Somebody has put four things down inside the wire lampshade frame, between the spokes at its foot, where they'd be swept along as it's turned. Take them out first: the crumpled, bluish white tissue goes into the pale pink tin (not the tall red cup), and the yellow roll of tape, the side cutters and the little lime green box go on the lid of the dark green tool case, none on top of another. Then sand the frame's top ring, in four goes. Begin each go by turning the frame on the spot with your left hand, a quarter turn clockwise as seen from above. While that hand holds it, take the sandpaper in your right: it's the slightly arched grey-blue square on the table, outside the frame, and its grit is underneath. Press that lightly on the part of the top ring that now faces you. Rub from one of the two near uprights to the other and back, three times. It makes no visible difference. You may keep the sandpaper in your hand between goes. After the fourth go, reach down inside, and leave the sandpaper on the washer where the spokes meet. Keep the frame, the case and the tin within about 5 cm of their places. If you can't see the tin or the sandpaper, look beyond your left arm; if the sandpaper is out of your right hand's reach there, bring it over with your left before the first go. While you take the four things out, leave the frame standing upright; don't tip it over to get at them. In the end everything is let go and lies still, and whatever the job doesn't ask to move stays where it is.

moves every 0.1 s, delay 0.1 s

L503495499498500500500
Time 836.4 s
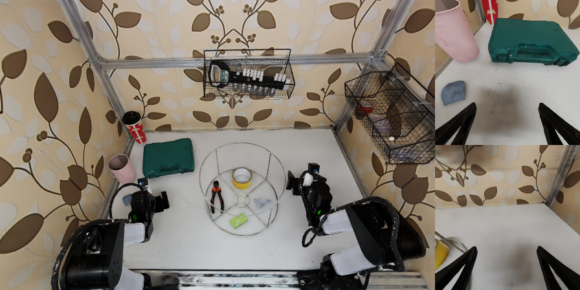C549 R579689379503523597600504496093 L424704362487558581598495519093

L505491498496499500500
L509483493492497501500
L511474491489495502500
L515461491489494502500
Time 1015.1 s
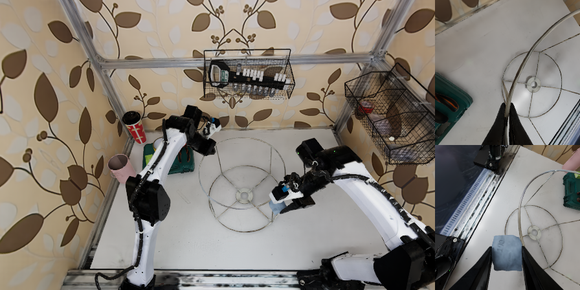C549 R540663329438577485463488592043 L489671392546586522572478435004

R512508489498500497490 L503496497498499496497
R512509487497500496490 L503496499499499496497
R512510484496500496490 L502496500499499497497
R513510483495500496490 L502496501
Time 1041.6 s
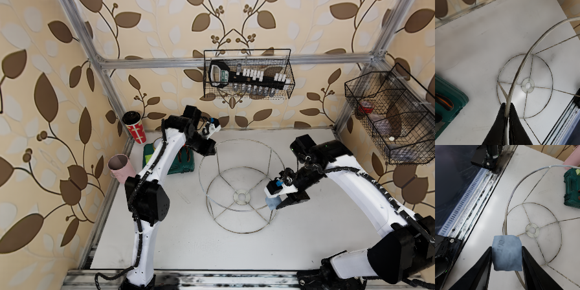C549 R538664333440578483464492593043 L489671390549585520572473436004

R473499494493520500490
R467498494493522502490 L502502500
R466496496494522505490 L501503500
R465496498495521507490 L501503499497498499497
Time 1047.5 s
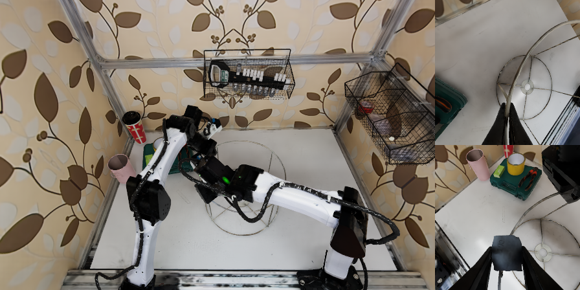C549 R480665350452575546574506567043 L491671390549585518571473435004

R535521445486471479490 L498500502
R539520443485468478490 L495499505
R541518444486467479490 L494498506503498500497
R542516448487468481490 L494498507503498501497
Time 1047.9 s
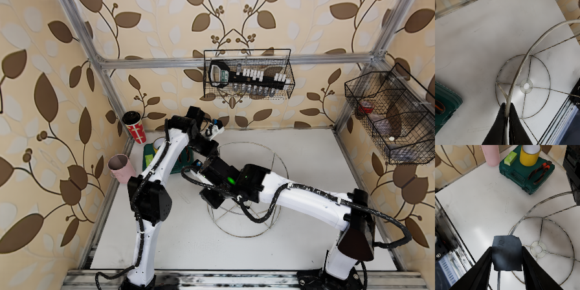C549 R485665342452581535559501580043 L492671388550585516570471435004

R536515456488475484490 L494498508503499501497
R535514460490479488490 L495498509504499501497
R534512464491482491490 L495498509504500501497
R534512465491483492490 L496500508504500501497
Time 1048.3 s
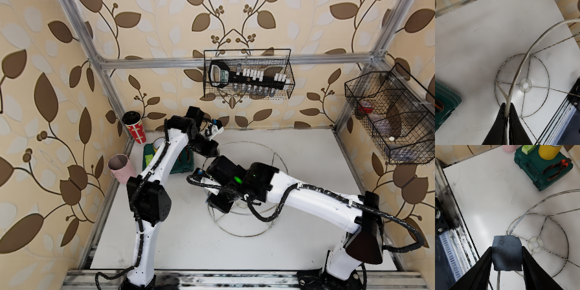C549 R490665337452584525543498590043 L492671388550585516571470436004

R532511469491487492490 L496499508504500501497
R529511474492490492490 L497499508504501501497
R528511476493492492490 L497499508505501501497
R528511478493493492490 L497499508505501501497
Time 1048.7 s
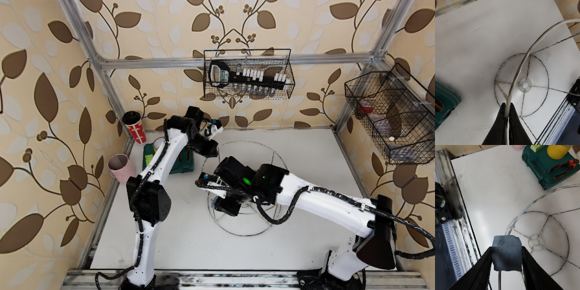C549 R494665334451585521535498594043 L492671388550585516572469437004

R526511481493496492490 L497500507504501501497
R524511484494498492490 L498500507504501501497
R521511485494498492490 L498501506504501501497
R521511484494498492490 L499501504503502501497
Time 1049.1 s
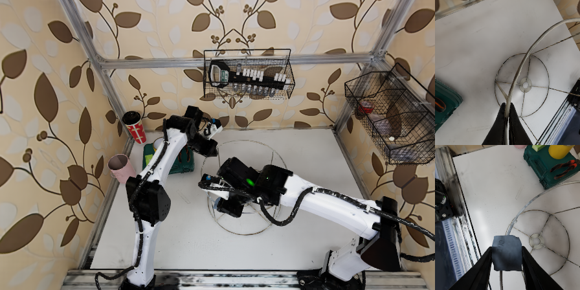C549 R495665333451585520534497594043 L491670389551585517572470437004

R520511484494498492490 L499501504503501501497
R520511484494498492490 L499502504502501502497
R521511484494498492490 L499502503
R521510485494498492490 L499502503
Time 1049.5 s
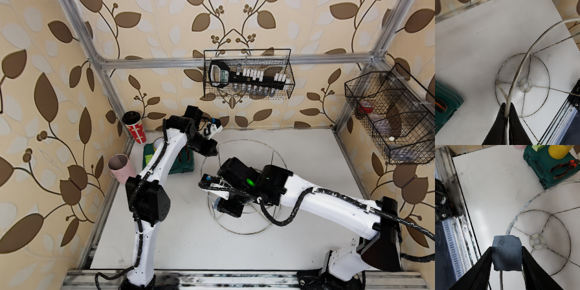C549 R496665333451585520534497594043 L491670389551584518571471436004

R520510485494498492490 L499502502
R516510487494498492490 L499502502
R513510489494498493490 L499503501
R512510490495499493490 L500503500
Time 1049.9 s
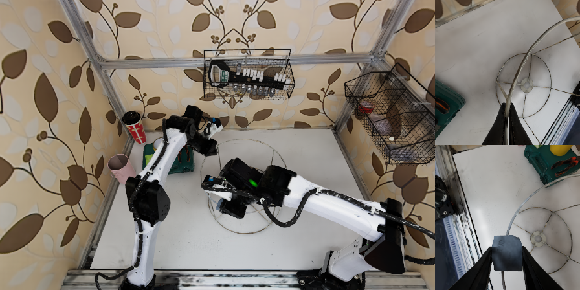C549 R498664332451585519534498594043 L491670390551584519571472435004

R512510490495499493490 L500504500
R512510491495499493490 L500504500
R512510491495499493490 L500504500
R512510491495499493490 L500505499
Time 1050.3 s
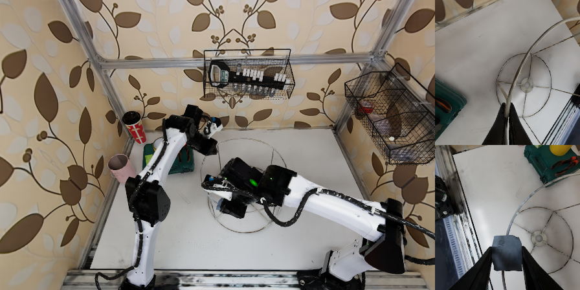C549 R498664332451585519534498594043 L491669390550584520571473435004

R512511491495499493490 L500506498
R511511491495499493490 L500506498
R512508485495492495490 L500506498
R513505479495485497490 L500506498
R523505473495478497490 L500506498
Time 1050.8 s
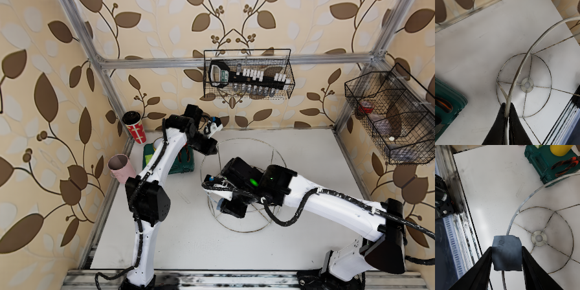C549 R498664331451585518531498595043 L491669390550584520571474435004

R531505470496474497490 L500506498
R536505472496473497490 L501506498
R537504475497474498490 L501506498
R526505480497480498490 L501506498
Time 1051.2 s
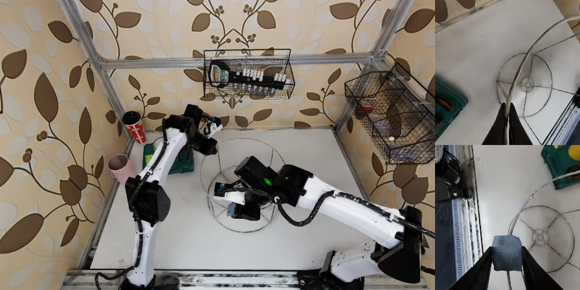C549 R507664326449585508511498599043 L491669390549585521571474435004

R523504485498484498490 L502505498
R521504491498486498490 L502505498
R522503493499488498490 L502505498
R518503493498491498490 L502504497
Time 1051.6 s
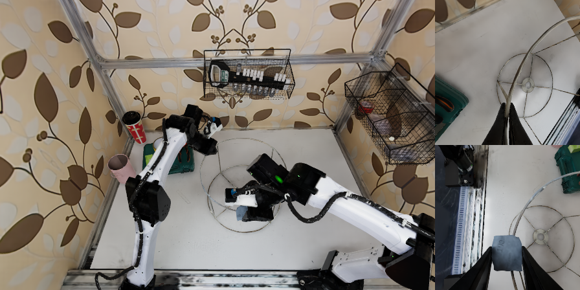C549 R513664324448585500497498600043 L491669390549585521572474435004

R516503495499494498490 L502502497
R513503498500497498490 L502501497
R512503501 L502501497
R512503503 L502500496
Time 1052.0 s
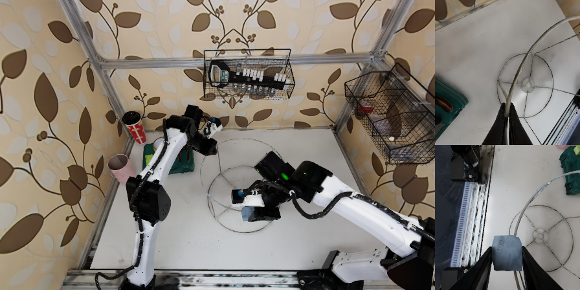C549 R517664324447585497491498600043 L491670391549585520572474436004

R511503504500501497490 L502499496
R509503506501503496490 L501499496
R507503509502506496490 L501500497
R507503509503506496490 L501500497
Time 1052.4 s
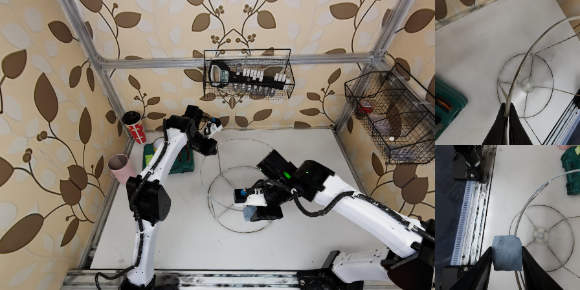C549 R518664324447584496490499599043 L491670391549585520572474436004

R507503509503505496490 L501500497
R506503508502505496490 L501500497
R506503508502505496490 L501500497
R506503508502505496490 L501500497
R506503508502505496490 L501500497
R506502508502505497490 L501500497
R505502508502505497490 L500500497
R505502508503504497490 L500500497
R505502507503503497490 L500500497
